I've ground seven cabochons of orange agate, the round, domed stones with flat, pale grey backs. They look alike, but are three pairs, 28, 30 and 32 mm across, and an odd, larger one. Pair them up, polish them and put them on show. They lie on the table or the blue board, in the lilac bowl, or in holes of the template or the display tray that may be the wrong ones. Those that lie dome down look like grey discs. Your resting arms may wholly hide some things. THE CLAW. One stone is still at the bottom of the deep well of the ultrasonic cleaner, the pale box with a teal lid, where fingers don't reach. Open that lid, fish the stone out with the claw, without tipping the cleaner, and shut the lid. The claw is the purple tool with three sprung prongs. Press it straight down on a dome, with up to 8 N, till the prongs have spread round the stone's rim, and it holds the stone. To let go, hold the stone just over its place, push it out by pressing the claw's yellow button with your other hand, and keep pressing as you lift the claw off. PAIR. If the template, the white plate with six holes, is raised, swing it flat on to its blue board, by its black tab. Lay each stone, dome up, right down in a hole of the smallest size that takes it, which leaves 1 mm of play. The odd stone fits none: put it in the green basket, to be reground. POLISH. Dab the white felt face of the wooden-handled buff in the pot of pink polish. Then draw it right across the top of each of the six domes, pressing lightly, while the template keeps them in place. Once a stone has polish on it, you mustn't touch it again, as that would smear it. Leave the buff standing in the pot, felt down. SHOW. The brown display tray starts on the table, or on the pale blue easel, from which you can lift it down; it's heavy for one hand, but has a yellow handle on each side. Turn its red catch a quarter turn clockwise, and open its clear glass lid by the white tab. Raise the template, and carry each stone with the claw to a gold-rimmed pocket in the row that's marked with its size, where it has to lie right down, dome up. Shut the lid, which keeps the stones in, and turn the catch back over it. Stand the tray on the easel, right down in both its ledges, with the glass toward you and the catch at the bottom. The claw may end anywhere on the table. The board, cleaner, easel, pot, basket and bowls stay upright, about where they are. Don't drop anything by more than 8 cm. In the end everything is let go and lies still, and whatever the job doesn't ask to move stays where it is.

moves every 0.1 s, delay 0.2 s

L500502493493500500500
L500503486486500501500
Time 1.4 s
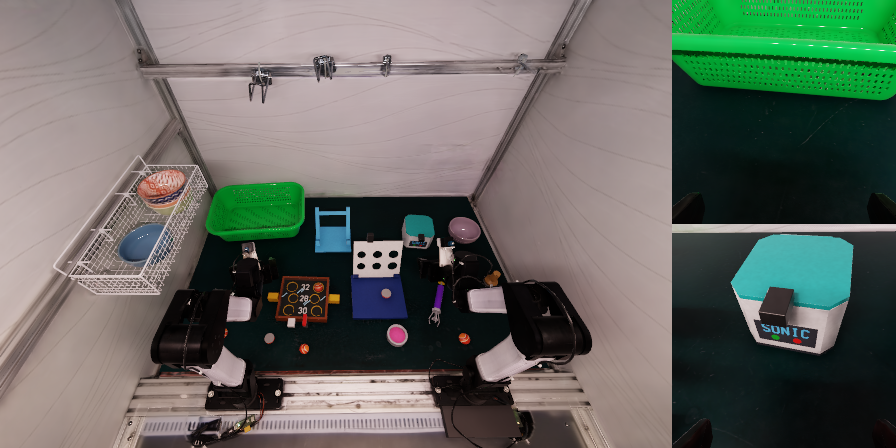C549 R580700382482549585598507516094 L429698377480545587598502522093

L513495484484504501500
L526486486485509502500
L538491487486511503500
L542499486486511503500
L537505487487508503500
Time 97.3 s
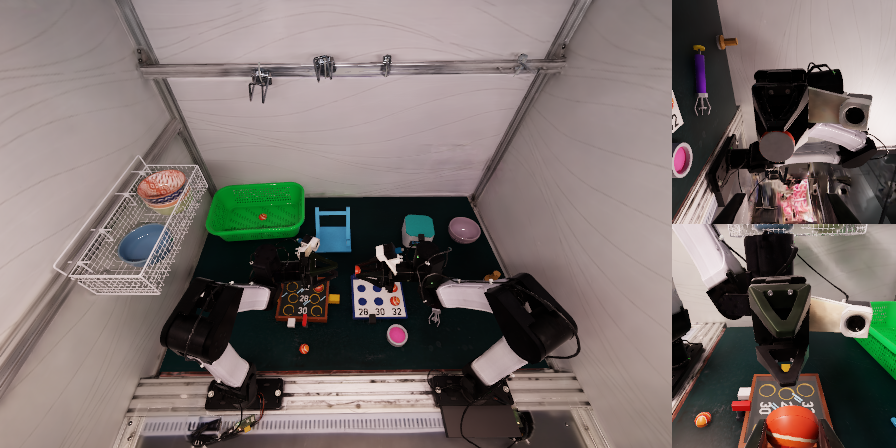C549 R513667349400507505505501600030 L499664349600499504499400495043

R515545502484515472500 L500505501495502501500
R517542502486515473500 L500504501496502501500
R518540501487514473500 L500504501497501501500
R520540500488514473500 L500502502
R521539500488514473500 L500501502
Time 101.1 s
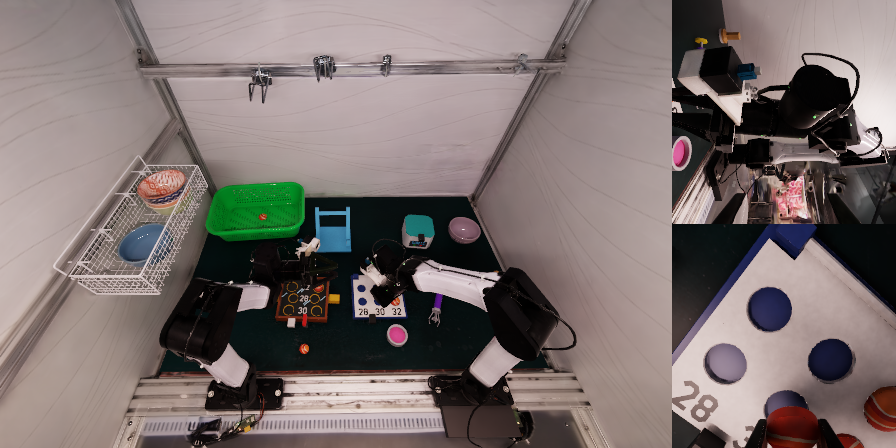C549 R533706349481596521575501566030 L499665349600500502500400499043

R500510500
R499508501
R499507501
R499506501
R500505500
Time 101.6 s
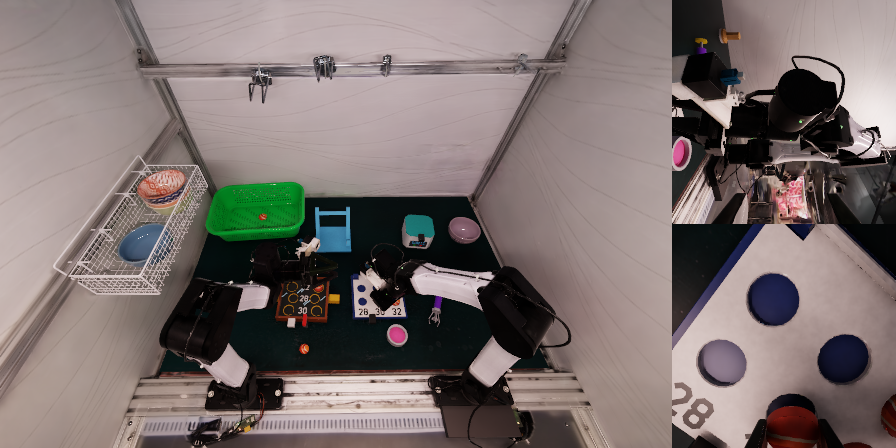C549 R533710348482596520575501566030 L499665349600500502500400499043

R502505498
R503503497
R503502496
R502500498
R502499497
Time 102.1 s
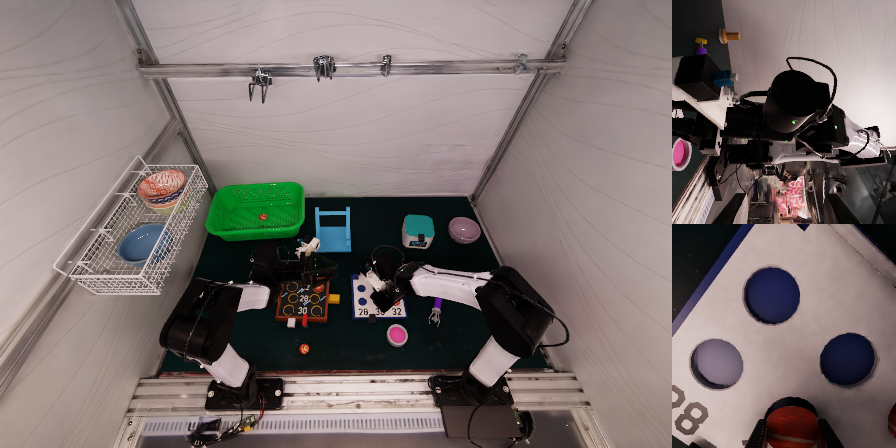C549 R533712347482596520575501566030 L499665349600500502500400499043

R502499497
R502499497
R502499497
R503499497
R502499497
R502499498
R502499498
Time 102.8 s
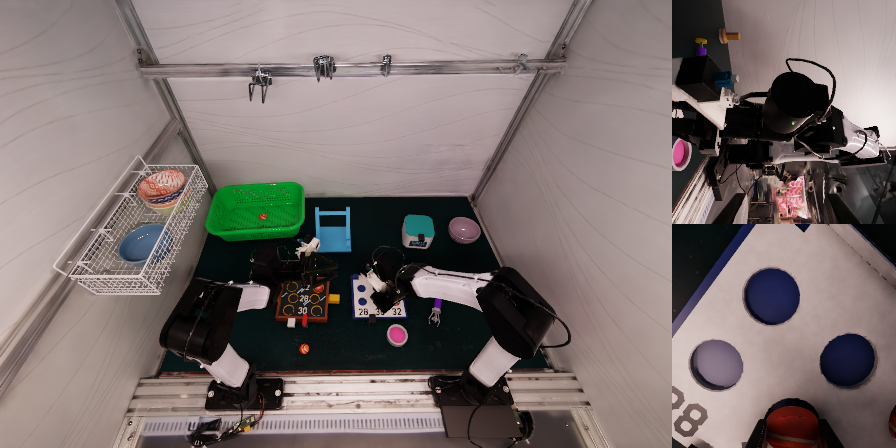C549 R533712347481596521575501566030 L499665349600500502500400499043

R502499498
R502499498
R501500498
hold
hold
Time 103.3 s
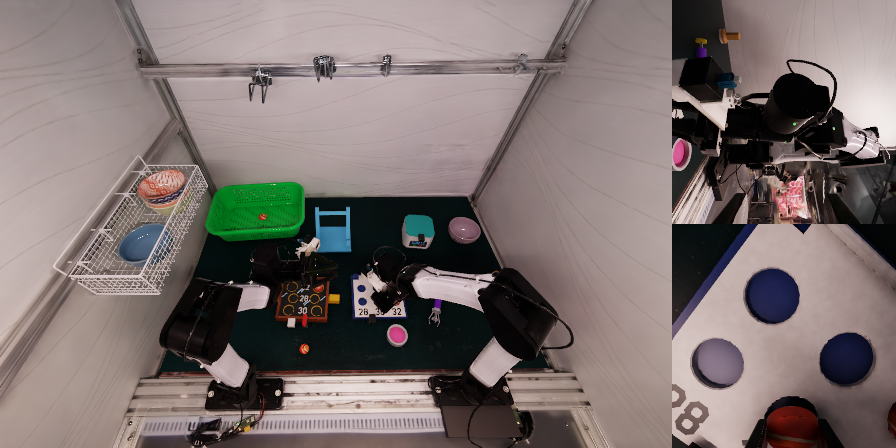C549 R533711347480596522575501566030 L499665349600500502500400499043

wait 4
R501500499499500500514
R501501499499500500510
R500500500499500500505
R497499504
R497499504
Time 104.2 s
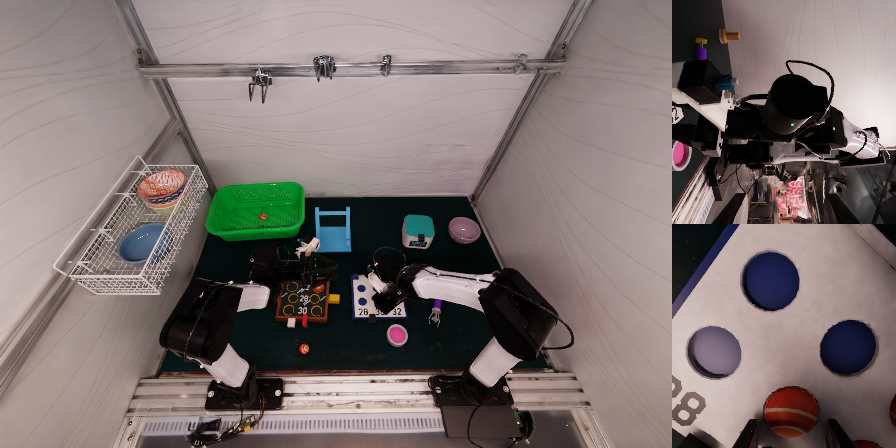C549 R534712346482596520575500566040 L499665349600500502500400499043

R497499504
R497490504 L498496514
R497482504 L495492528
R497475504 L493491537
R486467500501499502500 L493497535496502501500
R476463495500498501500 L494501529494503501500
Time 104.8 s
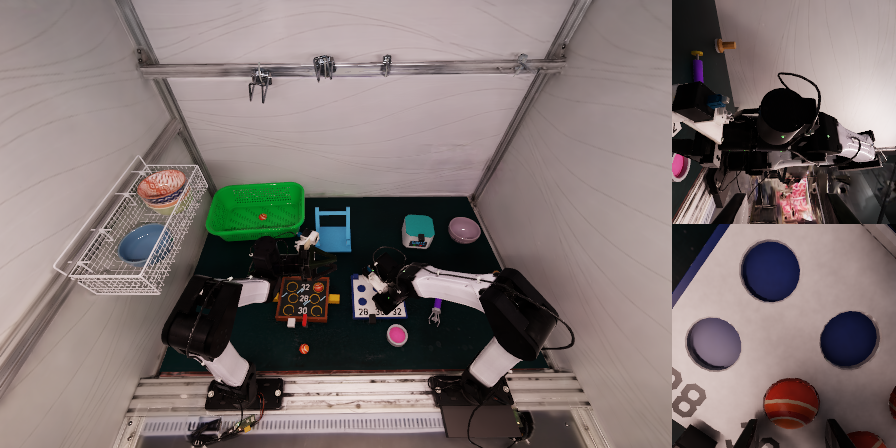C549 R535711345484597518575500566040 L498661355600499504499400495043

R470462489498498499500 L494502526494503501500
R467470483497498498500 L495502522493503501500
R468481480495500496500 L496502520493503501500
R469492477494501494500 L496503518493503501500
R478499484495502494500 L497506513493502501500
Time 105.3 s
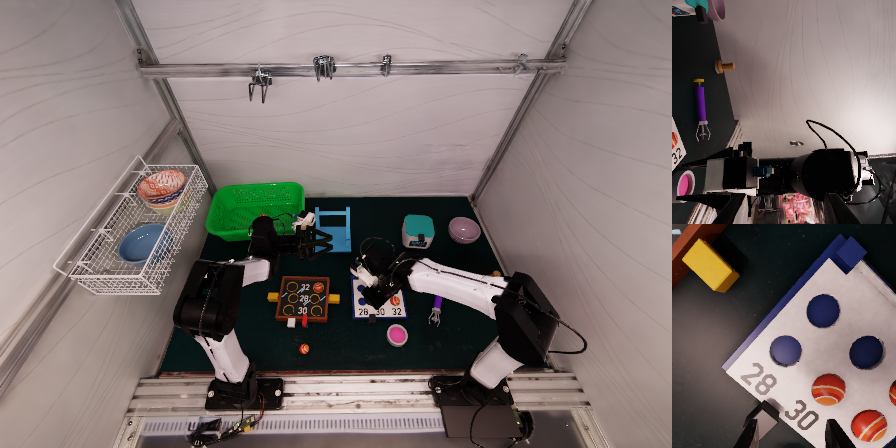C549 R523696342480596517572502570040 L495657369600499504499400493043

R477499485496502495500 L497507510493502501500
R473498486496502496500 L498506509493502501500
R464498483497501496500 L498505511494502501500
R471500486498501497500 L499506508494502501500
R472502486497501496500 L499508506494502501500
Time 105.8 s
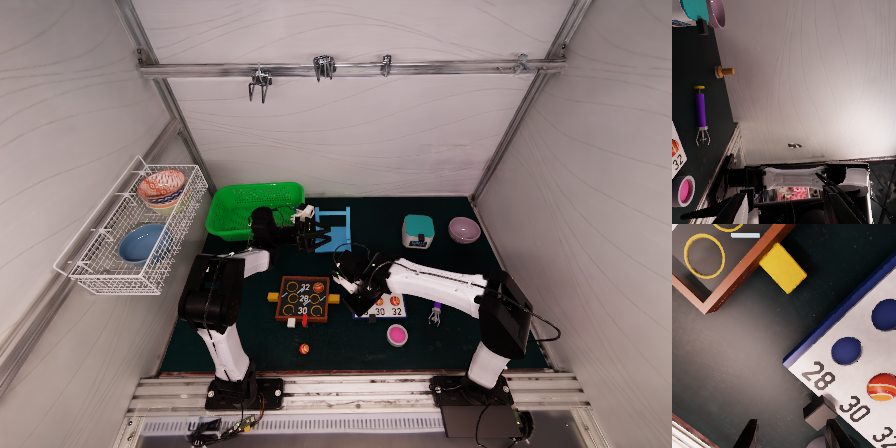C549 R511693334485598510571503571040 L494656375600499504499400494043

R472503486497502496500 L499509504495502501500
R463503484497501496500 L499509504495502501500
R471504485497500497500 L499509503496502501500
R472506484497501496500 L500509502496502501500
R472508483496501496500 L500509501496502501500
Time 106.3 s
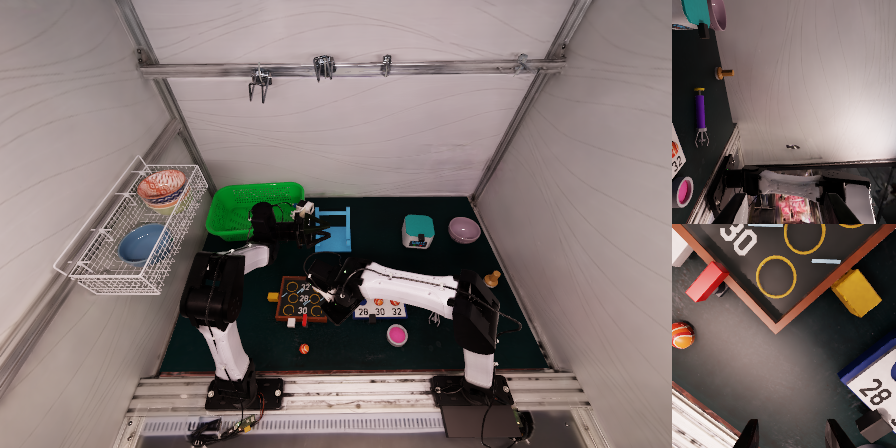C549 R497693327487599507569504572040 L493655377600500503500400496043

R465510481496500496500 L500509500497501500500
R463515478496500497500 L500509500497501500500
R467518479497500496500 L500509500497501500500
R474517483497501497500 L500508499496501500500
R479518486497502498500 L500505498497501500500
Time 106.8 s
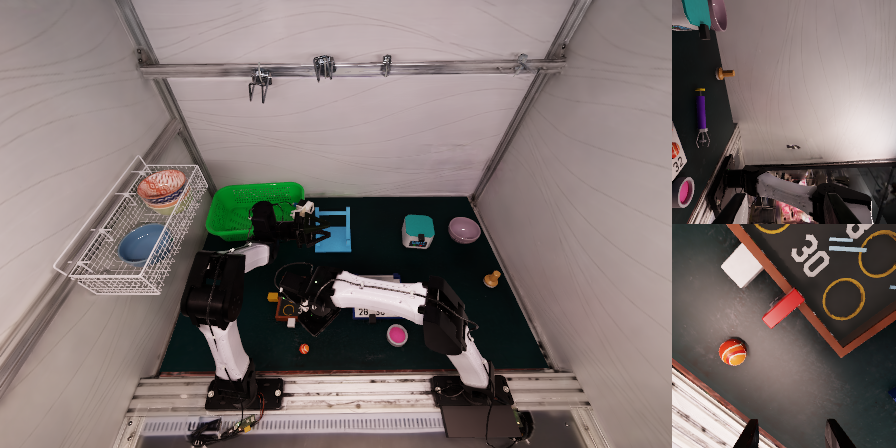C549 R484695320490599504568504573040 L493656378600500503500400496043

R484518489498502498500 L500503498
R485518491 L499502498
R487516493 L499502499
R490516493 L500502499
R492514494
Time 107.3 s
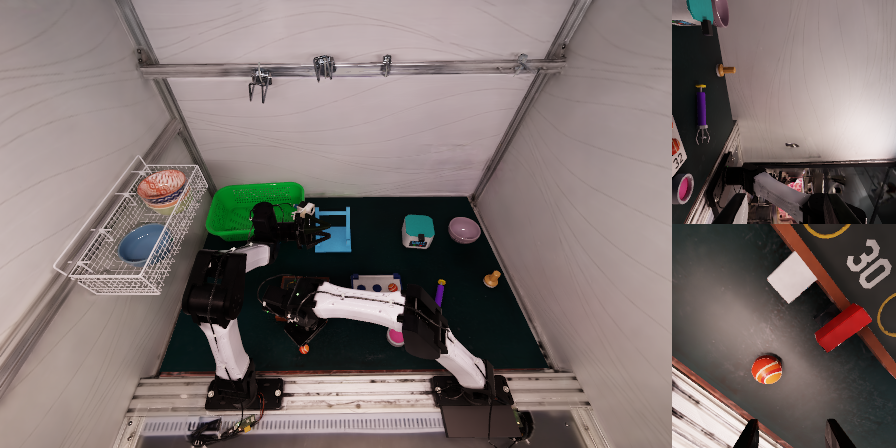C549 R476700316492600502568504573040 L493657378600500502500400499043

R492514495
R491515495
R491516496
R492517496
R493517496
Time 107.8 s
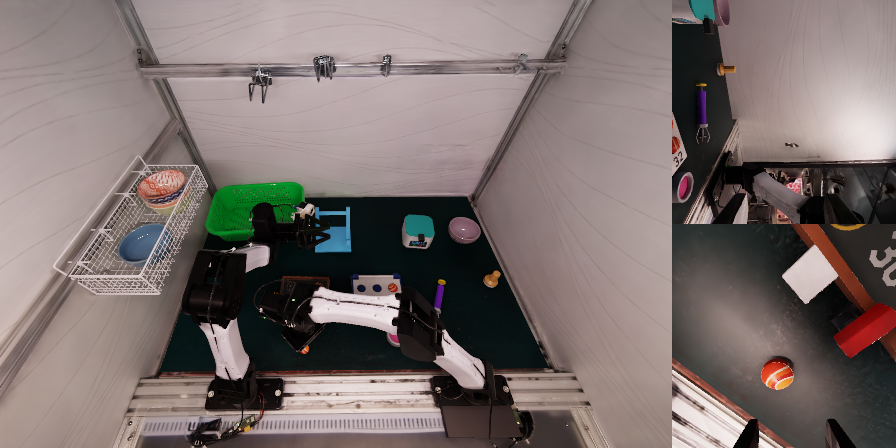C549 R475703313493600502569503573040 L493657378600500502500400500043

R494516497
R496515497
R497515498
R498514498
R498514498
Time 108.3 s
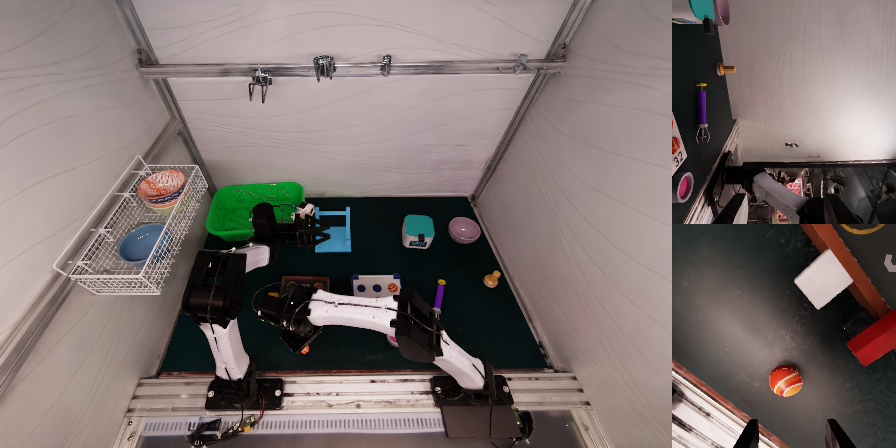C549 R474703313492600502569504572040 L493657378600500502500400500043

R498514498
R499513498
R499508499
R499502500
R498498501
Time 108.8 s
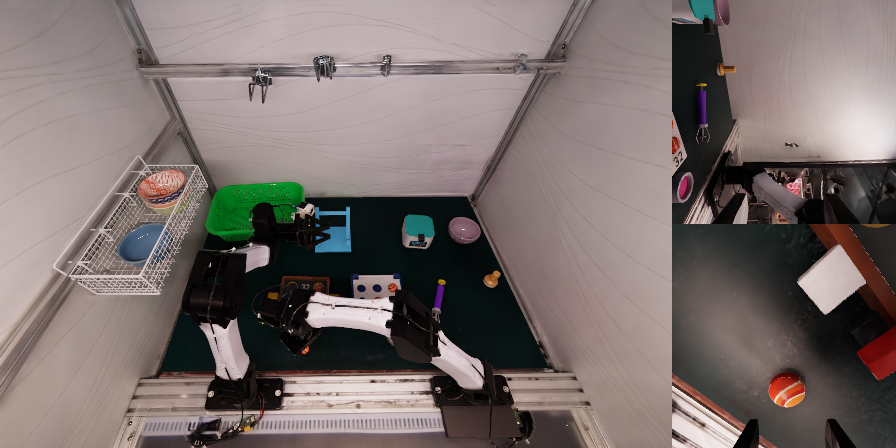C549 R474707312494600502569503572040 L493657378600500502500400500043

R499498500
R499498500
R499498500
R500498500
R500498500
R499498500
R500498500
R500498500
R500505498499500498500
R501510497499500496500
R501515496498500495500
R503515496498500495500
R504513497499500496500
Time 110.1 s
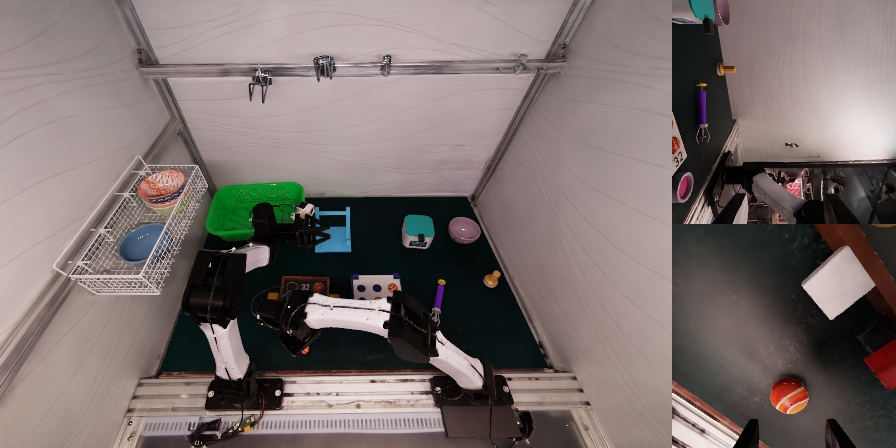C549 R473709312494600501569503572040 L493657378600500502500400500043

R503510498499500497500
R502510498
R502513498
R502514499
R502514499
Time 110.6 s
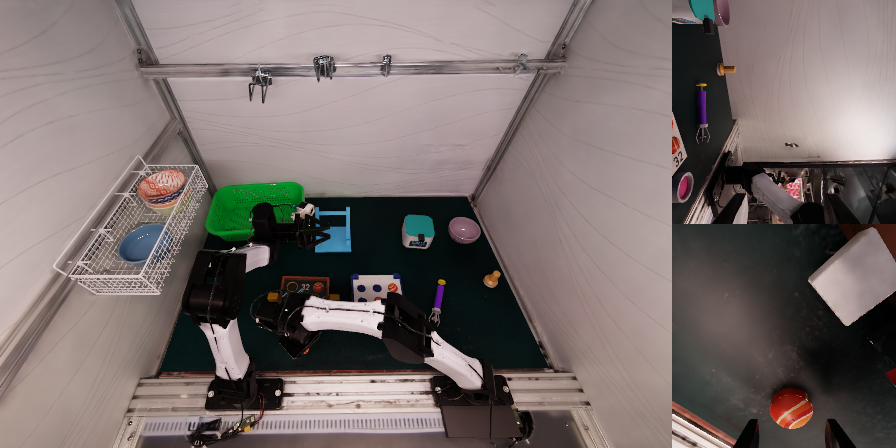C549 R473712311497600500569502572040 L493657378600500502500400500043

R503513499
R503511499
R503509499
R503508499
R503508499
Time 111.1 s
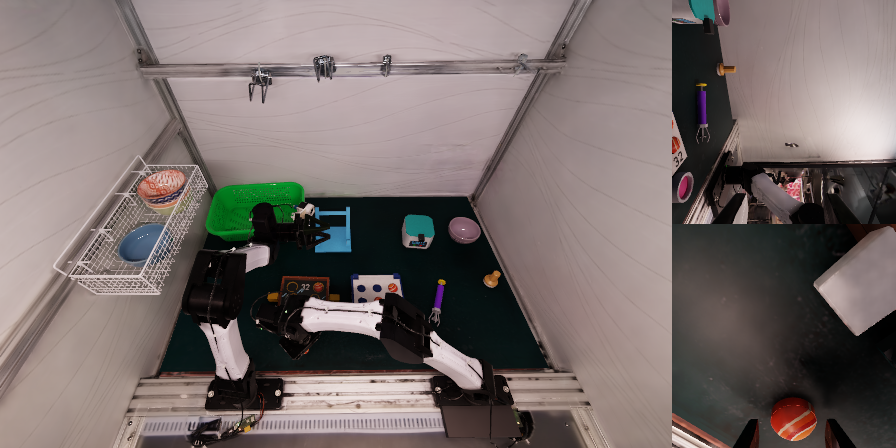C549 R473714311497600500569502572040 L493657378600500502500400500043

R503508499
R503508499
R503505499
R502502499
hold
hold
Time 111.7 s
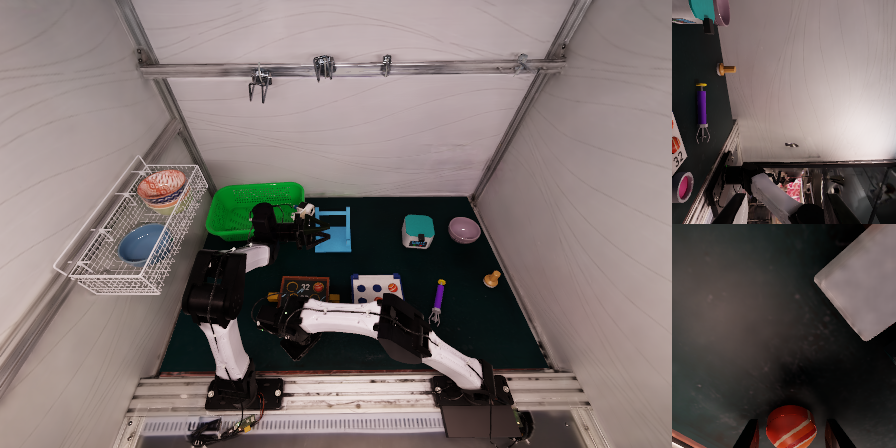C549 R474716311499600500569501572040 L493657378600500502500400500043

hold
R499499500500500500495
R500499500500500500495
R500499500500500500492
R500499500500500500492
R500499500500500500492
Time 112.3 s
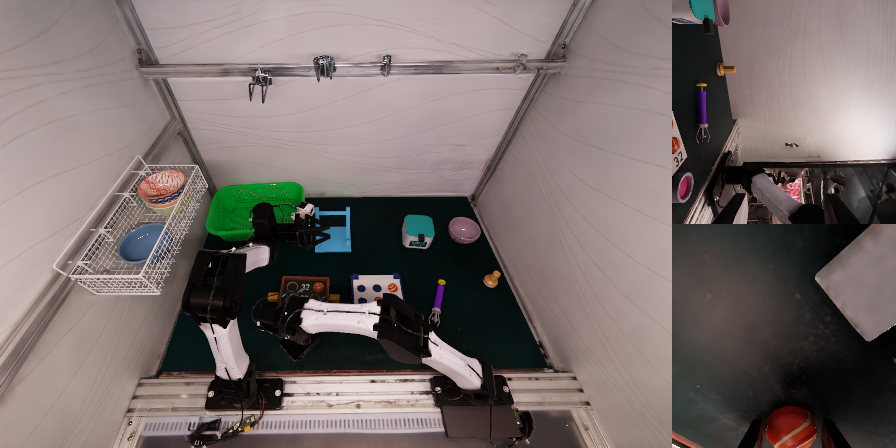C549 R474716311499600500569501572033 L493657378600500502500400499043

R500499500500500500492
R500499500500500500492
R500499500500500500495
R500499500500500500495
R500487501501499500506
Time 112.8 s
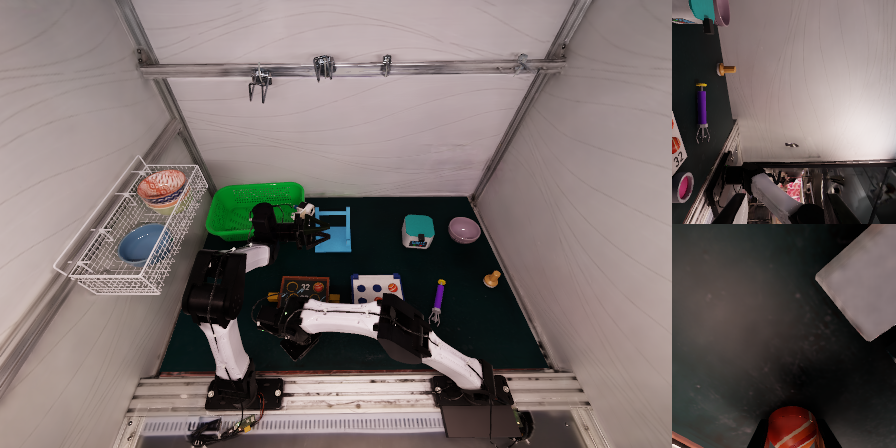C549 R474716311499600500569501572027 L493657378600500502500400499043

R501476502501498499500
R505464515505497505500
R510456529508496512500
R522461537509495512500
R522460544511496514500
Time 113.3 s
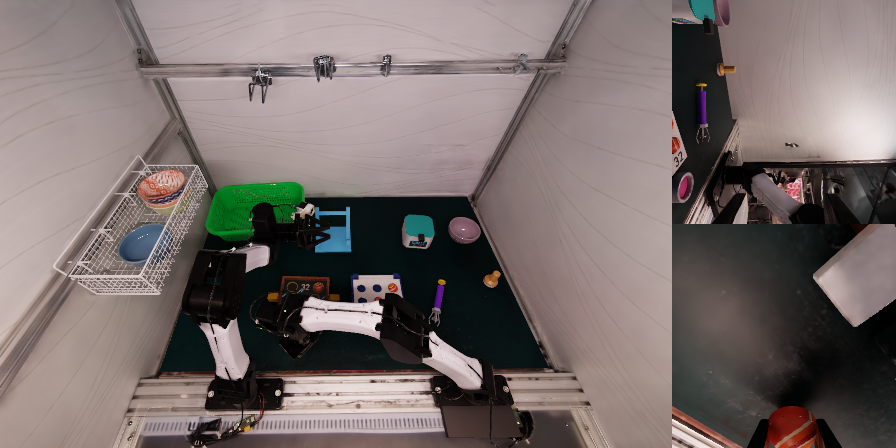C549 R475713311499600500568501573027 L493657378600500502500400499043

R519465547511496515500
R511476533510496511500
R514482529509496509500
R518484530508496508500
R527483532508496508500
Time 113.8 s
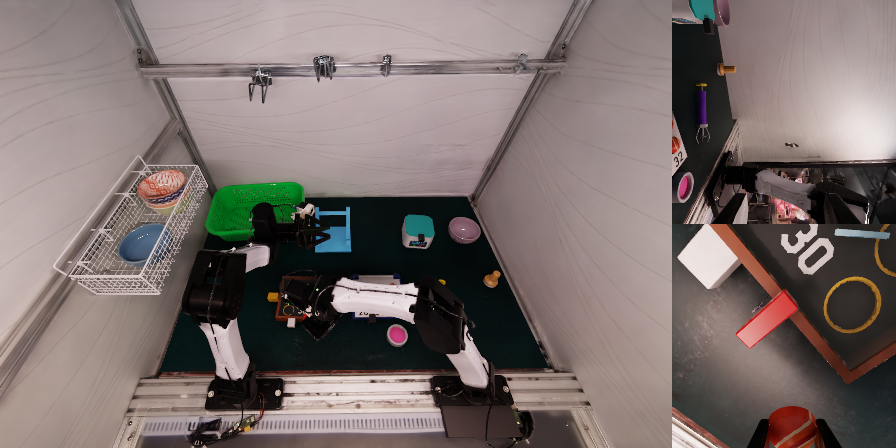C549 R487705323490599505567503574027 L493657378600500502500400500043

R520480531508497508500
R519479533508498509500
R520482532509497509500
R525485531508497508500
R527486533509498509500
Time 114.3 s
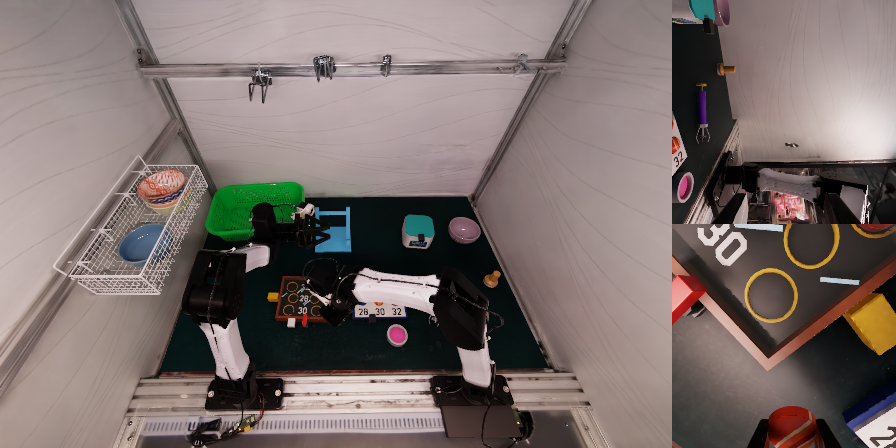C549 R498704331487599509566502575027 L493657378600500502500400500043

R525487536509498510500
R517488529509498509500
R513490525508498509500
R509492521508498508500
R510494518507498508500
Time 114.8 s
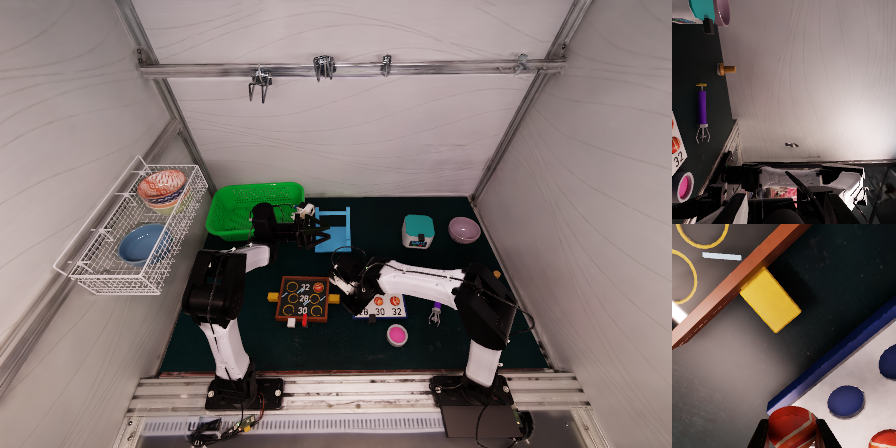C549 R512704342483597515567500574027 L493657378600500502500400500043

R504491515506498507500
R502491514505499507500
R500492512505499506500
R502494509504499505500
R503494509504499504500
